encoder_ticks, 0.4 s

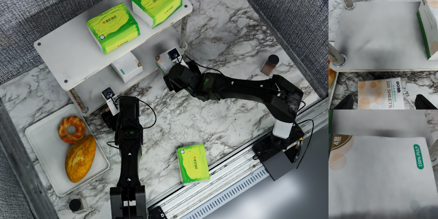R joints 36 102 68 -16 26 26, 413 -101 128, 72 -4 -69, -1 -100 4, 78. L joints -28 92 57 -10 -23 -22, 406 166 143, 76 6 -65, 7 -100 0, 69. Camera -46 227 1465, 25 -15 -96, -52 -85 0
2454,3214,2822,1869,2345,2341,78,1735,3093,2696,1932,1781,1792,69

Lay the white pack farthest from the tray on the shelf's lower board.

2440,3197,2814,1930,2299,2276,67,1735,3093,2696,1932,1781,1792,67
